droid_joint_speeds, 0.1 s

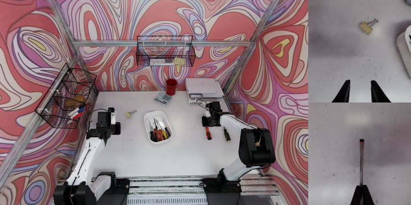R joints 3 94 57 -29 2 3, 369 -297 70, 41 -3 -91, -3 -100 2, 4. L joints 0 61 46 -37 0 1, 296 296 164, 63 -1 -78, -1 -100 1, 30. Camera -129 68 898, 64 -1 -77, -1 -100 0

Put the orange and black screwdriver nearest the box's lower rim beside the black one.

[-0.33, 0.06, 0.00, 0.01, -0.14, -0.30, 1.00, 0.00, 0.00, 0.00, 0.00, 0.00, 0.00, 0.67]
